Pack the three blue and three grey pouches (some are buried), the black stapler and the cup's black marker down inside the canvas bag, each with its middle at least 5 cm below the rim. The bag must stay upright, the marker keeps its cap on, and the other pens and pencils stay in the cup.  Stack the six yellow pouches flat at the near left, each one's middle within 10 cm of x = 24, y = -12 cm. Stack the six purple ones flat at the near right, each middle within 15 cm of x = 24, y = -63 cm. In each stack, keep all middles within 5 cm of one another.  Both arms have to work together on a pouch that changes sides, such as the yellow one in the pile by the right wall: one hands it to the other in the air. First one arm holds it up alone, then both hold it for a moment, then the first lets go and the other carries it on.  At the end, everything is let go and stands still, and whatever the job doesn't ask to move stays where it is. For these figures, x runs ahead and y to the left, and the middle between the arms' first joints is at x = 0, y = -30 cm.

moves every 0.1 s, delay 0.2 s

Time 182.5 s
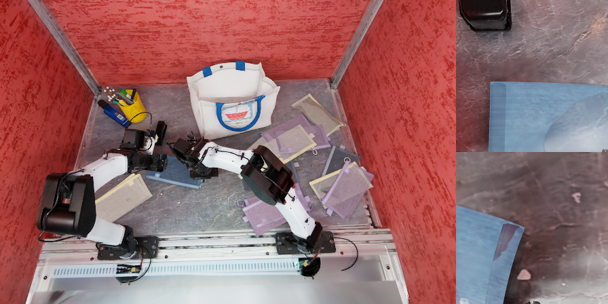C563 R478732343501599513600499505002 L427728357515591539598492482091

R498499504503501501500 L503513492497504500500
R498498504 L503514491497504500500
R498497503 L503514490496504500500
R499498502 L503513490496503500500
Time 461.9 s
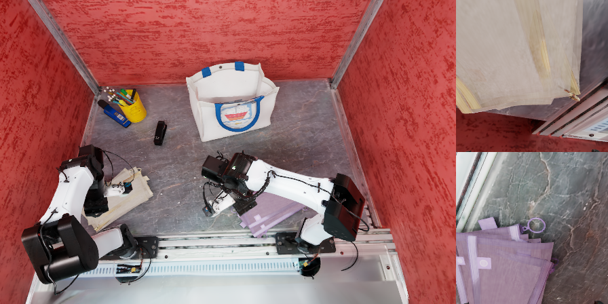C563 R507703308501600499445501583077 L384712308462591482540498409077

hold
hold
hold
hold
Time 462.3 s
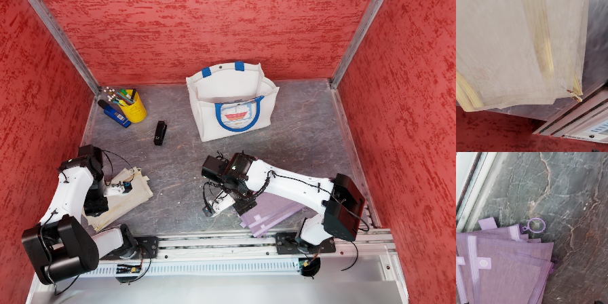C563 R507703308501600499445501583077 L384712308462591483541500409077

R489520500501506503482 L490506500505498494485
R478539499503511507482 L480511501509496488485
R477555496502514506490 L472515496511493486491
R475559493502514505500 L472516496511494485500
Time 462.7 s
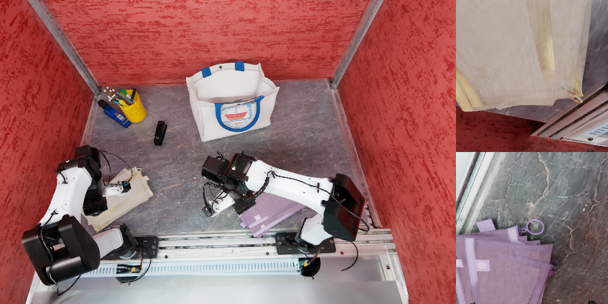C563 R506706308500600500446500584065 L382712307465592483546501411067

R477552495502513505500 L473518496511493485500
R480546495502511505500 L472519496511493484500
R486535498501507504500 L470518498512492486500
R492527499501504502500 L467516501513491489500
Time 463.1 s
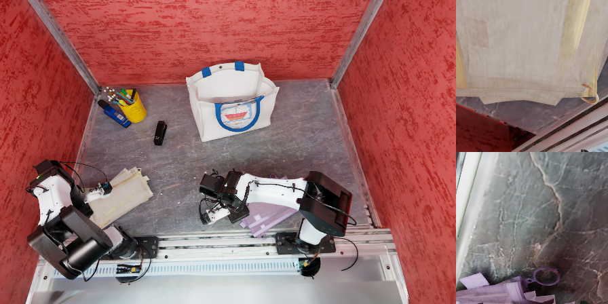C563 R504724305502600499454501589060 L371717301481597487562502422063

R495515500500503501500 L470521506511496495500
R497508499 L476528507508500500500
R497503499 L490532506504503499500
R498502498 L502534502501503497500
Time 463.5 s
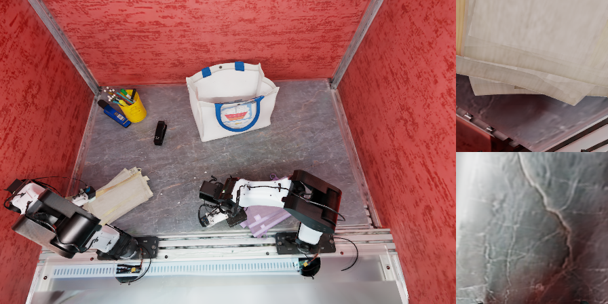C563 R503732304501600499457501590060 L361724297493600494574502433063

R499502498 L504524502500503496500
R499502498 L502513503501503498500
R499502498 L499505504502503499500
R500502498 L501504503501503499500
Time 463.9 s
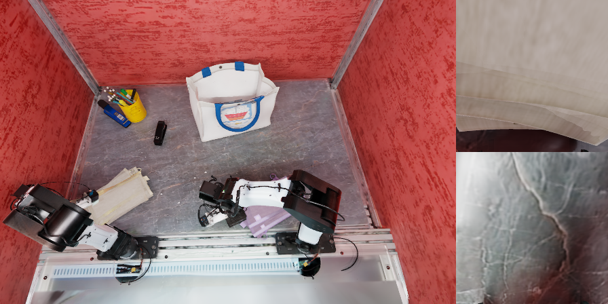C563 R502733304500600500457501590060 L362732297495600494573500432063

L503504502501503498500
L503504502501503498500
L504504501501502498500
L504504501
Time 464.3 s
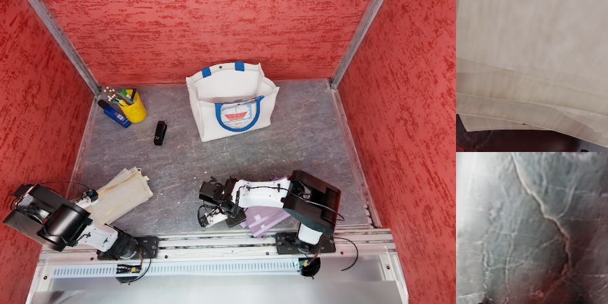C563 R502733304501600499459501591060 L361732298494600495573501431063

L503503500
hold
hold
hold
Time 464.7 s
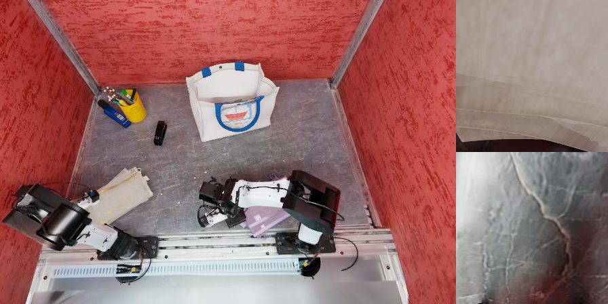C563 R502733304501600499459501591060 L362733298495600496572501430063

R500504500 L500504500
R500509500 L500509500
R500510500 L500510500
R500508500 L499507500
R513506505500498499500 L510505507500502500500
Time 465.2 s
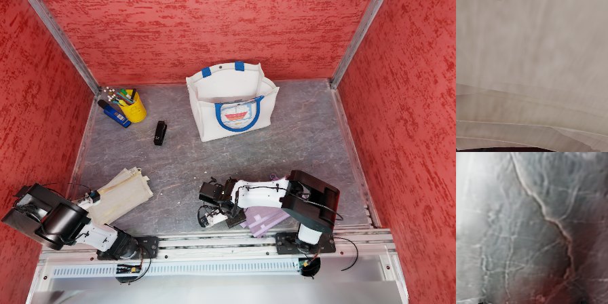C563 R502734304501600499459501591060 L362734298496600496572500430063

R524505510500496499500 L522504514499504499500
R535503514500496499500 L531502521499508499500
R543502518500497497500 L537500526501509498500
R548504518501496495500 L537502527502509497500
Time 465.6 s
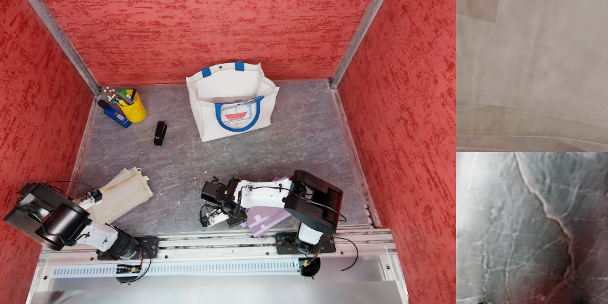C563 R503734304497600499458500591060 L364734300493600494568501427063

R549506517501495494500 L535502527502509497500
R550507517501495494500 L534500528501508497500
R551506516502494493500 L536498531502508496500
R561506522502493493500 L542498535501511497500
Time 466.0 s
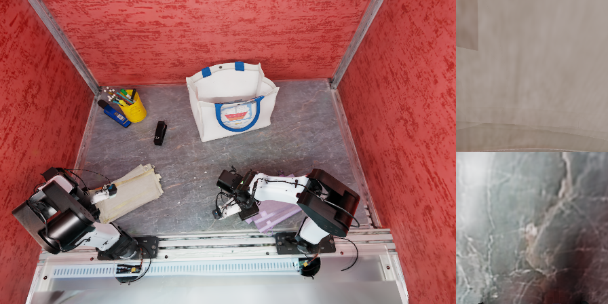C563 R513734310495600498459500591060 L372734308492600495556501417063

R571506524502495492500 L536497528501508497500
R562508518502492490500 L531498524500506498500
R568507521502494492500 L531500525500507499500
R550509511502494490500 L532499526500508499500
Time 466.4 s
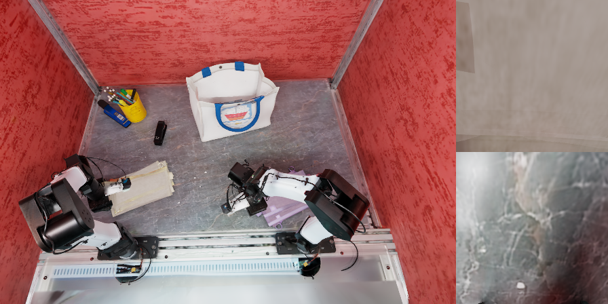C563 R522734315492600497461500592060 L384734318493600497542500409063

R537507504502493489500 L533497525500508499500
R536506503501495490500 L534499523500508498500
R531505501502495488500 L535501522500508498500
R530504500502495489500 L534502519500508498500
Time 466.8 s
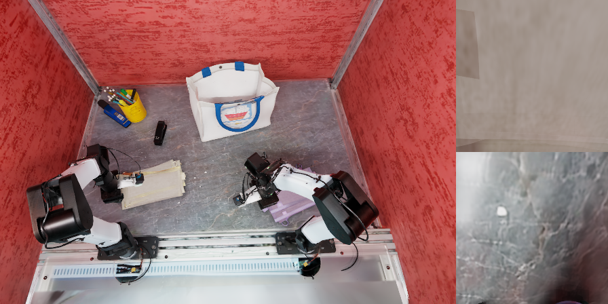C563 R529734319491600498462499593060 L395734327492600498527500404063

R526502499501496489500 L532501516500507498500
R523504498501497490500 L528500513500505498500
R522503498501498490500 L519499508500502498500
R521503497501498491500 L516501507500501497500
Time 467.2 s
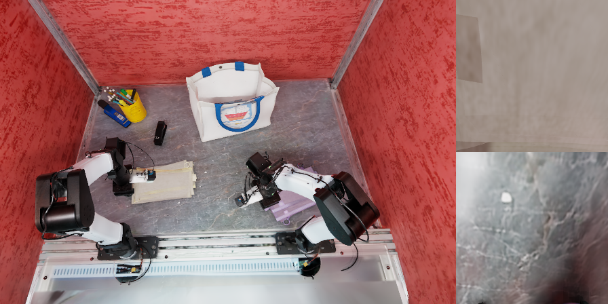C563 R531734319492600498460498592060 L403734332491600499517500402062

R521502497501498491500 L515501507500501497500
R521502497501498491500 L516500508500502498500
R520503497500498491500 L517500507500503498500
R519503497500499491500 L516501506500502498500
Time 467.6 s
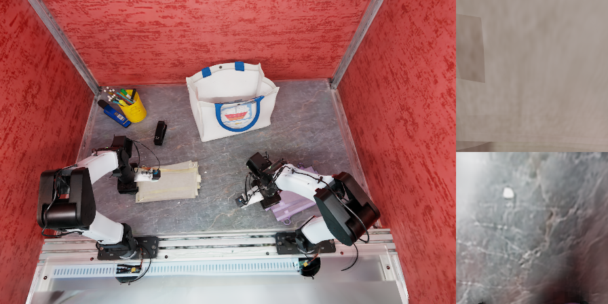C563 R531734319492600499460498591060 L407734334491600499514500401062

R519503497500499491500 L514501506500502497500
R519502497500499491500 L514501506500502497500
R519502497500499491500 L513501506
R519502497500499491500 L511500505
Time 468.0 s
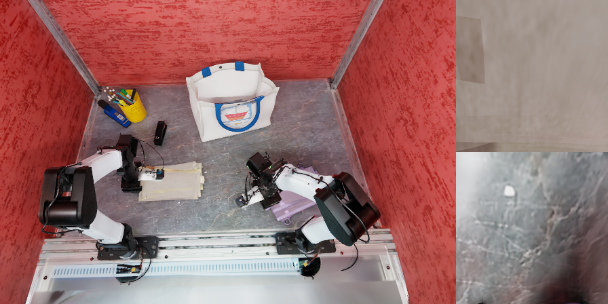C563 R532734319493600499459498591060 L410734335491600499510500400062

R519501497500499491500 L508500504
R519501498500499491500 L507500504
R519501497500499492500 L507500504
R517501497500499492500 L506501503
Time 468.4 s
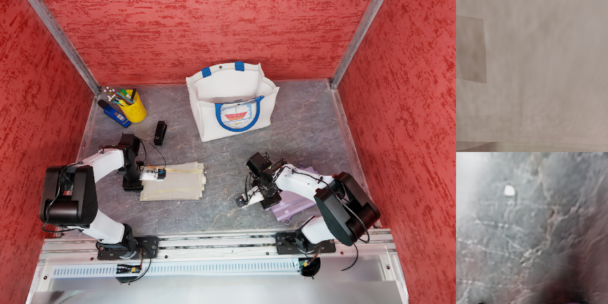C563 R532734319493600499459498591060 L411734336492600500509500400062

R514502498500499494500 L505501503
R500500500500500500500 L500500500500500500500
R500500500500500500500
hold
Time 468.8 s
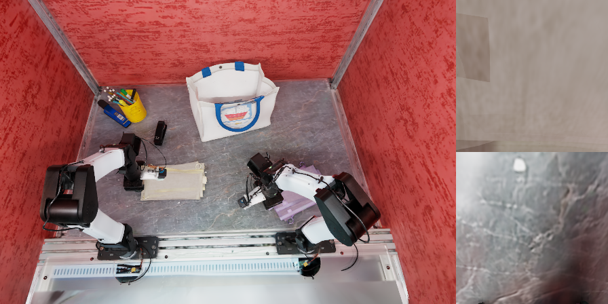C563 R535734319498600499459500591060 L412734336493600499509500400062

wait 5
R499494494498501499500 L496494494498501500500
R497487489497502497500 L491487488496502500500
R493475486496503497500 L487475483495502500500
R487463488498503499500 L483463481495502500500
R477450495501504502500 L481450489500498500500
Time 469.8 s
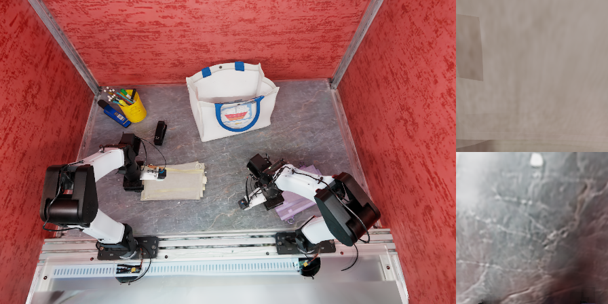C563 R536733317502600497459504591060 L412733335493600497508498400062

R473445496502504504500 L480444496504495500500
R477449505502515511500 L493457514509480497493
R484455513503526517500 L507471529512466493493
R491460519503534521500 L517483539513458490500
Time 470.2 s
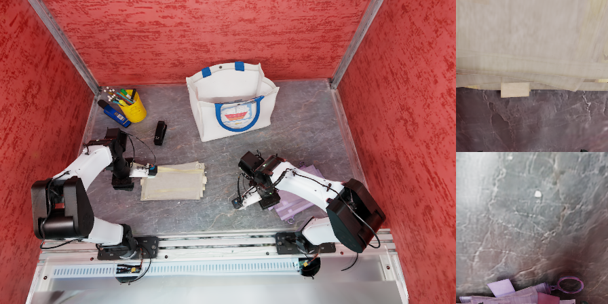C563 R529720316501600498459502591060 L407721334495600499513499401061

R490459522503536523500 L520487545513454489500
R488458525503535525500 L519487551514453488500
R487456526504535526500 L518485555515452488500
R487455528504535527500 L516483557516452488500
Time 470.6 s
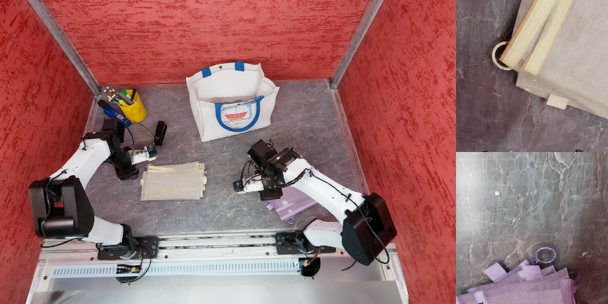C563 R530710321488599504489495599060 L411717344503600508546506412056

R487453529505534528500 L516482559516452487500
R489451532505534528500 L515481560516451487500
R489450535506534529500 L514480562517451486500
R492449538508532527500 L514481559516457488500
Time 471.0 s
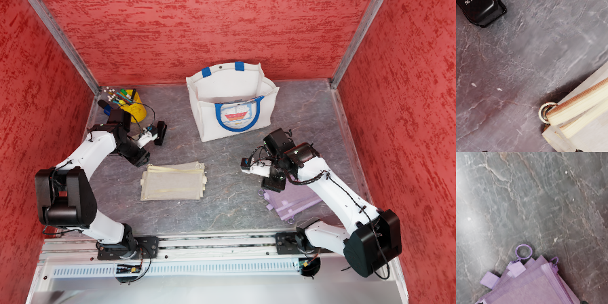C563 R532700328472595514531495595060 L418715359508597522583505445056

R494448539510529526500 L514482555515463490500
R492457530509519520500 L507484541512474494500
R489466521509510515500 L499486528510482498500
R486473514508503512500 L492487518508488501500
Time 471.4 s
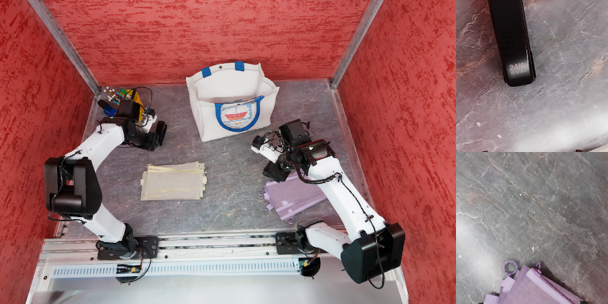C563 R534692337464589527560500580060 L425713372511594533597498475056

R487476512508501510500 L491487515507492502500
R488476512508500509500 L491487514507494503500
R488476512509500509500 L491488514507495503500
R490479511508500507500 L492489512506496503500
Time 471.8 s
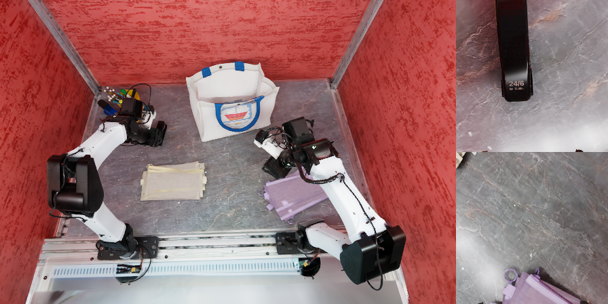C563 R534691337462588528562502578060 L426713374510593535598496482056

R493485508506500505500 L494491509505498502500
R496493505503500502500 L497493505503499502500
R499498502 L499495502
L500496500
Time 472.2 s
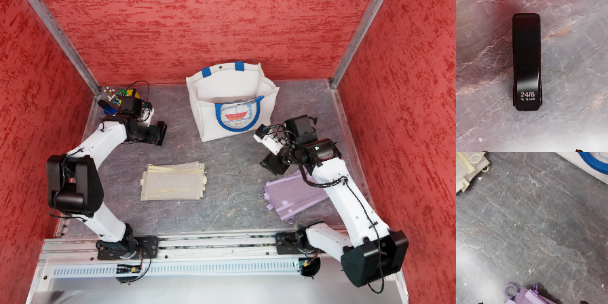C563 R531685340456583535563501578060 L424711377506592539599499485056

L500497500
L500498499
L500498499
L500498499
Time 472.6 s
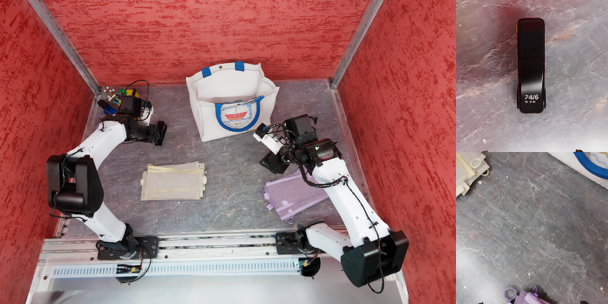C563 R531685341455582535563501578060 L424710377506591540599500486056

L501498499
L501498499
L501498499
hold
R501502499
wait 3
R501502500
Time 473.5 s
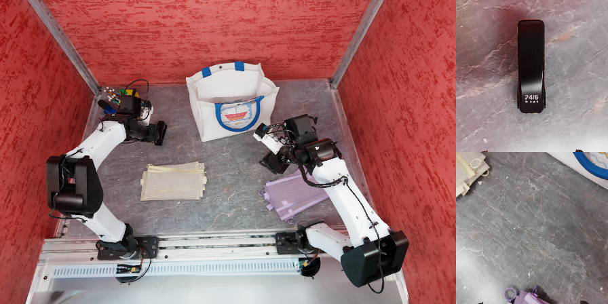C563 R531685340455582535563501578060 L424710377506591540599500486056

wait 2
L502518513503500499500
L504536527506500499500
L505554529504500499500
L505572521499500500500
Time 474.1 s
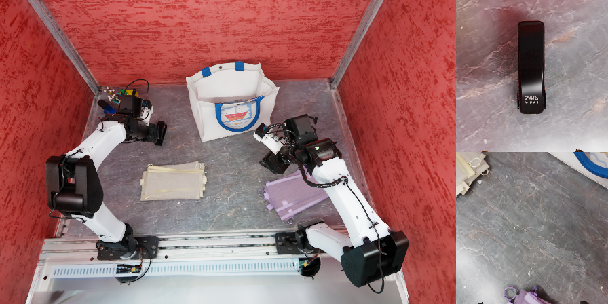C563 R531685340456583535563501578060 L424710379506590543599500486056

L503566507495500500492
L502551501495500500492
L502532500497500500460
L502523498498500500460
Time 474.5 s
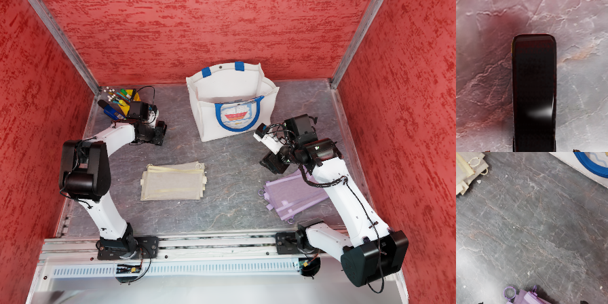C563 R531685341456583535563501578060 L424727385506591542599500485049

L502520496498500500468
L502520495497500500473
L502520495497500500473
L502520495497500500473
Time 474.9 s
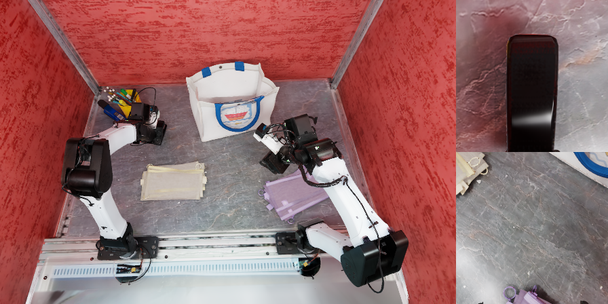C563 R531685341456583535563501578060 L424727386506590542599500485027

L501510489495500500490
L500500482492500501490
L499489480491500501490
L499478479491500501490
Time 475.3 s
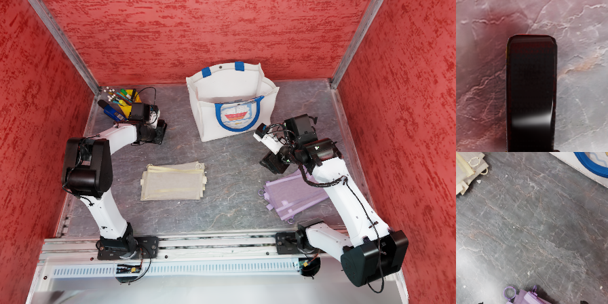C563 R531685341456583535563501578060 L425727387506589544599501485027

L500465486495500500490
L500455494500500500490
L501458501504500499490
L502464505505500499490
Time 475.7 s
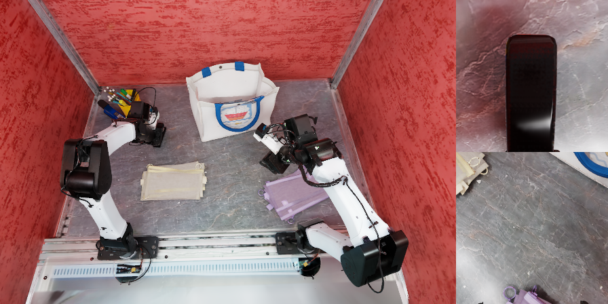C563 R531685341456583535563501578060 L424725382505593536599500485027

L501474505505500499490
L501480504504500500490
L501481505504500499490
L501481505504500499490
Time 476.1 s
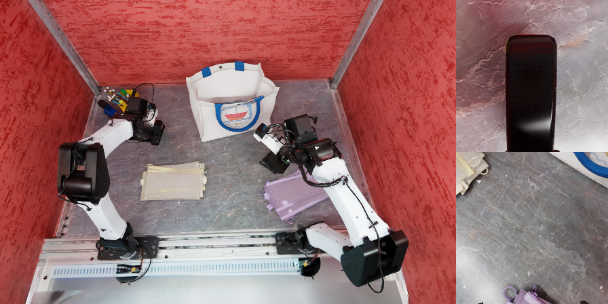C563 R531685341456583535563501578060 L424720382505593536599500485027

L501481506505500499490
L501484506504500499490
L501491504
L501498502
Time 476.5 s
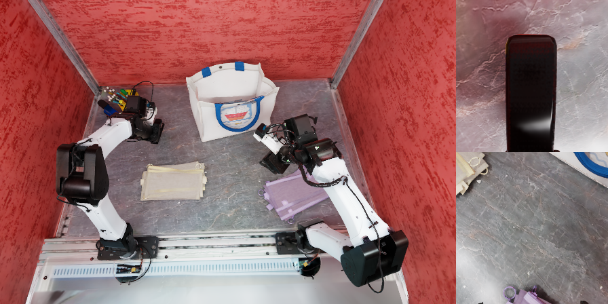C563 R531685341456583535563501578060 L424716383506592539599500485027

L500503499
L501504498
L501503499
L501503499
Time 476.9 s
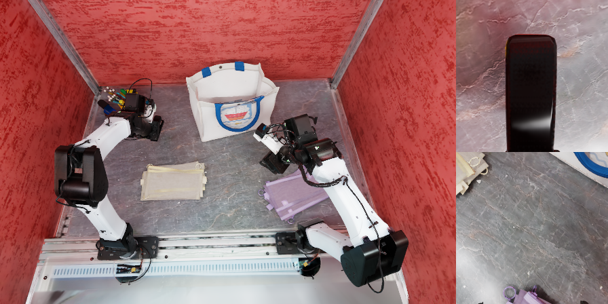C563 R531685341456583535563501578060 L425715383506591540599500485027

L500503499
L500503499
L501503499
L500503499
L500503499
L500503499
L500503499
L500503499
L500503499
L500503499
L500503499
L504490494512494505490
L509478489523489510490
R501502497497502501500 L518462472536486513490
R502503495495505501500 L522442469547485513490
R484494502484513502500 L523437466554486509490
R467484509473521504500 L523440463556486506490
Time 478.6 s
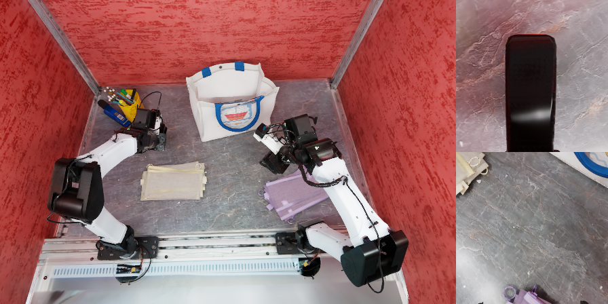C563 R531685340456583535563501578060 L431715372497585552599510488027

R450470520470527504500 L527448460553489504490
R446466523471532504500 L531452457551492503490
R448466517474536503500 L538451471544493504490
R450468515476538503500 L543450483538493505490
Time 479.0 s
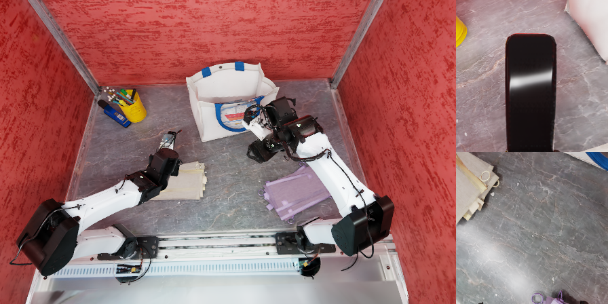C563 R516680347459589519575521563060 L449705351495550587596526491027

R451474514478539502500 L542456506529490507490
R452480514479539502500 L539464520521489509490
R447490516483536503500 L530469528515488506490
R443497519486534504500 L521474526512490503490
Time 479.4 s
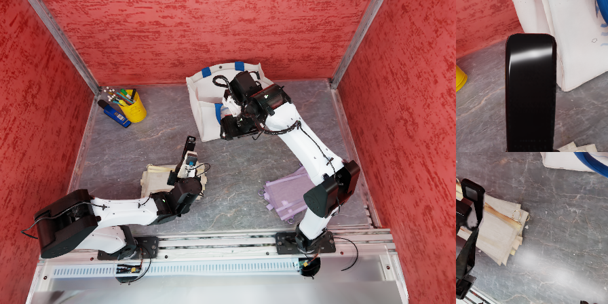C563 R498670354459590515587533537060 L465700347496527596593537494027

R455513517492522503500 L507481517508491501490
R468525515497512502500 L498487509505493501490
R487530508499507500500 L493489505504493500490
R490525508501504500500 L493489504504494500490
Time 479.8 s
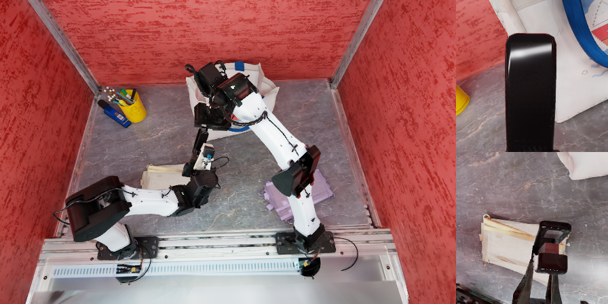C563 R479673359460591513591539511060 L474696354491519598591541500027

R493513507502504501488 L493489504504494500490
R494500505504503502488 L494490504504494500490
R495496504504502502460 L495491504503495499490
R497494502503502501460 L497494502502496499490
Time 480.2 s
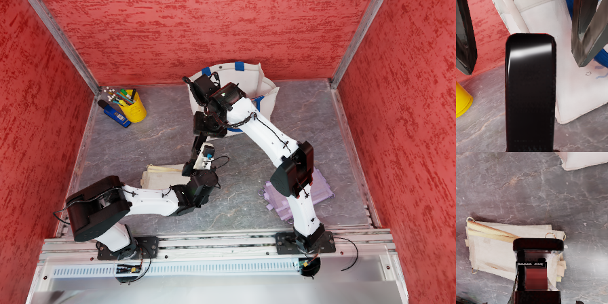C563 R478682360462592511593537507048 L473695354489517598591542503027

R498491502503502501468 L498498501
R500492502503502501473 L498498501
R500492502503502501473 L498498501
R500492502503503501473 L498498501
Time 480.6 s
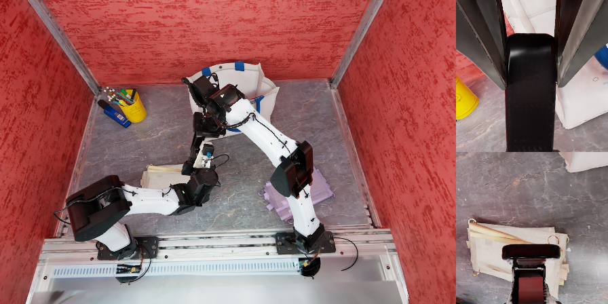C563 R477683360462592511592538508028 L472694354487516598591541505027

R501492502502503500490 L499498500
R501493501502503500490
R501494501501503500490
R501495501
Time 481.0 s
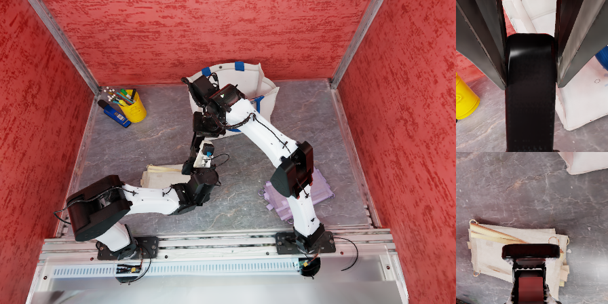C563 R477682360462591513592538508028 L472694355486516598591541506027

R501496501 L499501499
R501496501 L498502499
R501497501 L498502499
R500498500 L498503499
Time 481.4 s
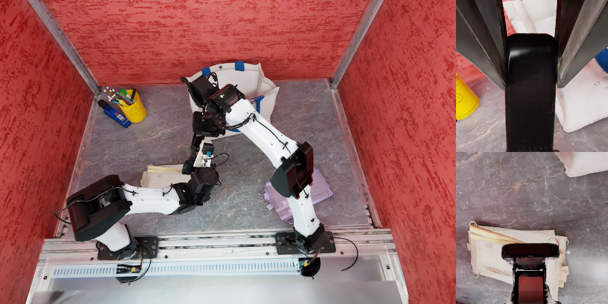C563 R477681361462592514593537508027 L473693355486515598591540506027

R500498500 L498503499
R500498500 L498503499
R500498500 L498503499
L498503499
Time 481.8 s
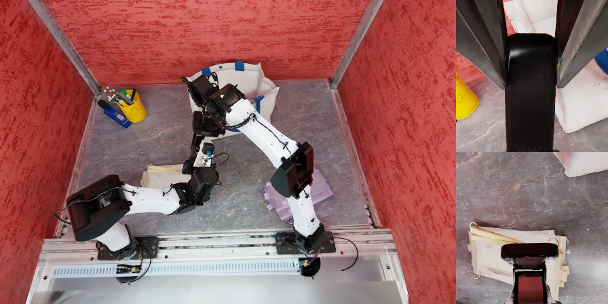C563 R477681361462592514593537507027 L473693355486515598592540506027

L497503499
R499498500 L497503499
R499499500 L497503499
R499499500 L497503499
R498499499 L497504499
R498499499 L497504499
L497504499
L498503499
L498504499
L498504500
L498504500
L498504500
L497504500499500502529
L497505499499499502529
L495506492499498502530
